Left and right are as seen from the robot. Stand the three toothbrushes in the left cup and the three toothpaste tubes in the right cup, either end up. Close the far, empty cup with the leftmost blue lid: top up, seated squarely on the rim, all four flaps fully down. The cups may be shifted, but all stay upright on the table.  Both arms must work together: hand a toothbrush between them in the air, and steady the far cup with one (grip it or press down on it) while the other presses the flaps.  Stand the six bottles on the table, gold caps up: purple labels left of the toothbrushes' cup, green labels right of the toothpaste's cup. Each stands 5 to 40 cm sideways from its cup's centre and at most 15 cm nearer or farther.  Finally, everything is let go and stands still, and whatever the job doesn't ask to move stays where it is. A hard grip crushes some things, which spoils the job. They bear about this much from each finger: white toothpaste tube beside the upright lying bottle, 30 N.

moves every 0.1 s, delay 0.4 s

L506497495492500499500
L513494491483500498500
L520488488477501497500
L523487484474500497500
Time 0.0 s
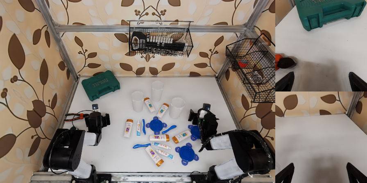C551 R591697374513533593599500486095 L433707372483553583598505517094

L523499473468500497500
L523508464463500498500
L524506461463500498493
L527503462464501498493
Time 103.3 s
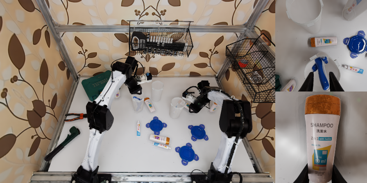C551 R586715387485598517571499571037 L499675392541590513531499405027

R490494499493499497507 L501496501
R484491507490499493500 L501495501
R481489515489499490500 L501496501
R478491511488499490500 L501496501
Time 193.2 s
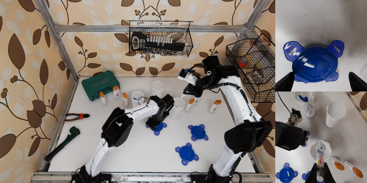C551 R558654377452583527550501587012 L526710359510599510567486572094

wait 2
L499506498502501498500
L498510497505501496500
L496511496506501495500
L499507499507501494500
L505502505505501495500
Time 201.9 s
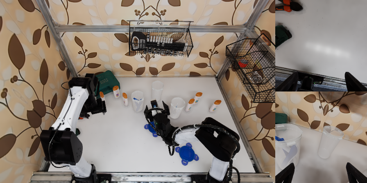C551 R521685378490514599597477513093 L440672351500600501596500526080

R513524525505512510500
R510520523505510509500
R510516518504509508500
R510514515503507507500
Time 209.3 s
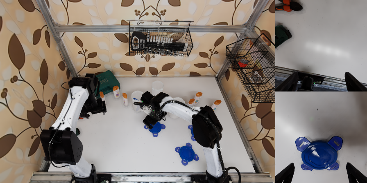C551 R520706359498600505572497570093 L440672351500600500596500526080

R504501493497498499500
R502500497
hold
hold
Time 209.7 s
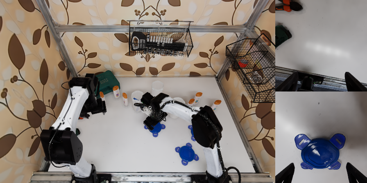C551 R522707357500600502571498570093 L440672351500600500596500526080

hold
hold
hold
hold
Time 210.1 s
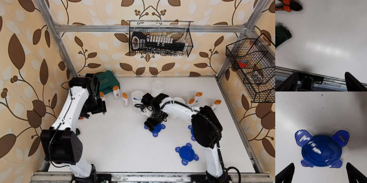C551 R522708355501600500570500572093 L440672351500600500596500526080

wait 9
R499502503505501497500
R499505506509502493500
R497509504511502491500
R495513501511502490500
R496516498509501491500
R499517499508501491500
R505515504506501492500
R508512508504501494500
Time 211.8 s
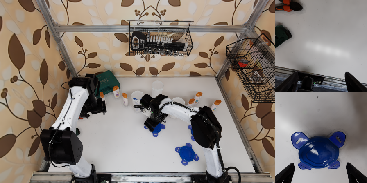C551 R522709356505600506570492571094 L440672351500600500596500526080

R509511510501501497500
R509511510499501499500
R509514508494500504500
R506517505490500508500
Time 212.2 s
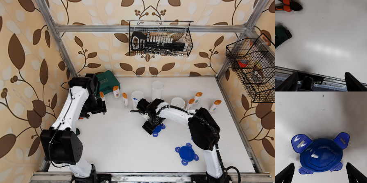C551 R521711355511599512568484571094 L440672351500600500596500526080

R503520501488499509500
R501522499488499509500
R498519496491498506500
R495516494494498503500
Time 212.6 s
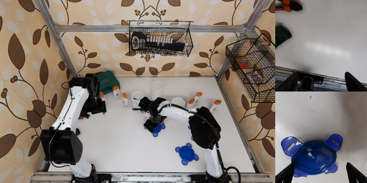C551 R524712358509599511570486570094 L440672351500600500596500526080

R496514495496498500500
R497514495497498499500
R498514495497498499495
R498514495497498499495
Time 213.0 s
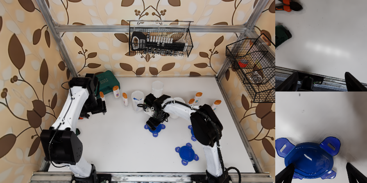C551 R526714360500600503572498570094 L440672351500600500596500526080

R498513496497499498492
R500512497498499498492
R500512497498499498493
R501512498499499497500
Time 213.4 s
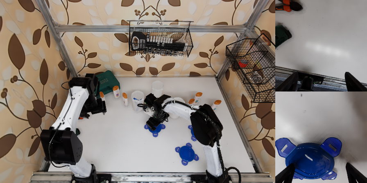C551 R525714359499600502571499570091 L440672351500600500596500526080

R502511499499500497500
R502511499500500496500
R502511499500500496500
R502511499500500496500
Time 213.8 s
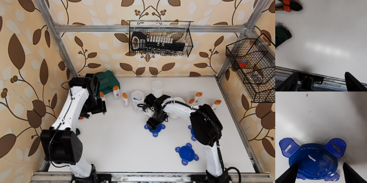C551 R524714359497600500571502570081 L440672351500600500596500526080

R502511499500500496500
R502511499499500496500
R502510499499500496500
R502507499499500496500
R502503498499500496500
R502496499500500497500
R502489499500500497500
R502490499500500497500
R502490500
R500492501
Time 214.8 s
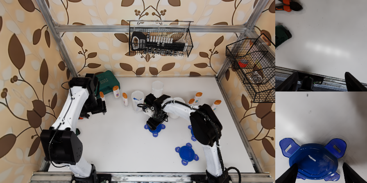C551 R524714359497600500571502570081 L440672351500600500596500526080

R500493502
R499493503
R499493503
R499494503
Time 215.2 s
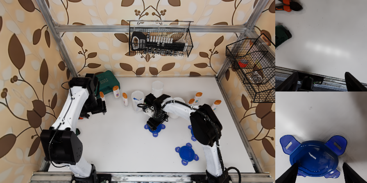C551 R525714358499600498571502571081 L440672351500600500596500526080

R500496501
R501498500
hold
hold
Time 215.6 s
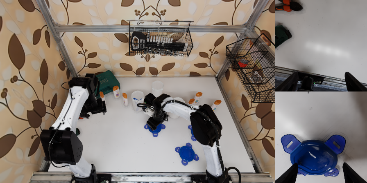C551 R525713358499600499571501571081 L440672351500600500596500526080

hold
hold
hold
hold
